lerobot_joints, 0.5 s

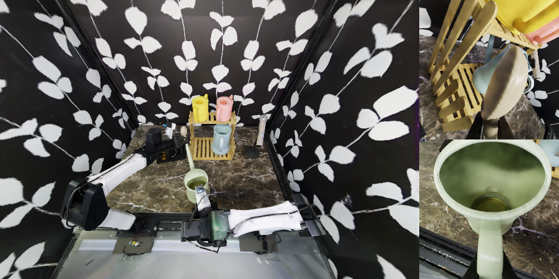R joints 96 78 61 -58 44 69, 92 -29 172, 67 25 -70, 34 -94 -1, 18. L joints -19 88 62 4 29 -30, 411 82 235, 61 -72 -34, -42 -65 63, 15. Camera -55 -58 799, 64 -1 -77, 0 -100 1
{"right_j1.pos": 96.2, "right_j2.pos": 78.1, "right_j3.pos": 61.2, "right_j4.pos": -58.0, "right_j5.pos": 43.5, "right_j6.pos": 68.7, "right_grip.pos": 19, "left_j1.pos": -18.8, "left_j2.pos": 88.4, "left_j3.pos": 61.6, "left_j4.pos": 3.7, "left_j5.pos": 29.2, "left_j6.pos": -30.2, "left_grip.pos": 16}

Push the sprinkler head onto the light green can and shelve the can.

{"right_j1.pos": 96.2, "right_j2.pos": 78.1, "right_j3.pos": 61.2, "right_j4.pos": -58.0, "right_j5.pos": 43.6, "right_j6.pos": 69.2, "right_grip.pos": 0, "left_j1.pos": -19.8, "left_j2.pos": 89.0, "left_j3.pos": 59.7, "left_j4.pos": -0.8, "left_j5.pos": 31.7, "left_j6.pos": -29.5, "left_grip.pos": 0}
